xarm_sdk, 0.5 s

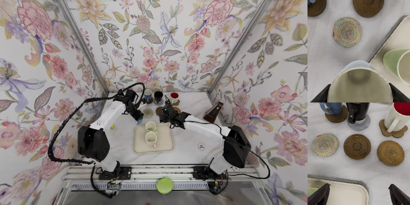R 358 -46 137, 66 10 -74, 18 -98 2, 94. L 358 176 150, 24 -28 -93, -74 -68 1, 81. Camera -62 60 793, 64 0 -77, 0 -100 0
right.set_servo_cartesian([357.7, -45.6, 137.0, 178.2, -42.2, 11.4])
right.set_gripper_position(841)
left.set_servo_cartesian([357.8, 176.2, 150.5, 179.2, -21.7, -47.0])
left.set_gripper_position(723)

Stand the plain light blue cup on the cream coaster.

right.set_servo_cartesian([297.9, -14.9, 149.3, 178.2, -43.5, 7.1])
right.set_gripper_position(850)
left.set_servo_cartesian([409.4, 151.1, 163.3, 179.2, -24.1, -46.9])
left.set_gripper_position(534)
